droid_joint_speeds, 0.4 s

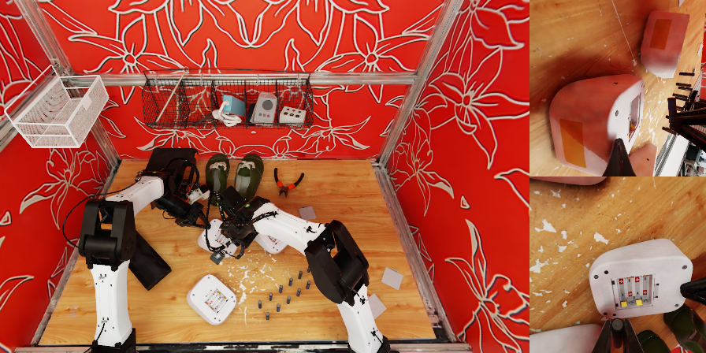R joints 46 120 95 -43 -5 -101, 334 55 82, 21 32 -92, 50 78 38, 9. L joints -6 127 97 -65 45 19, 388 146 68, -14 -70 -70, -31 -64 70, 0. Camera -110 -45 873, 67 0 -75, 0 -100 0

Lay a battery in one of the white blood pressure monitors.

[0.04, 0.11, 0.07, 0.02, 0.07, -0.05, 1.00, 0.00, 0.00, 0.00, 0.00, 0.00, 0.00, 1.00]
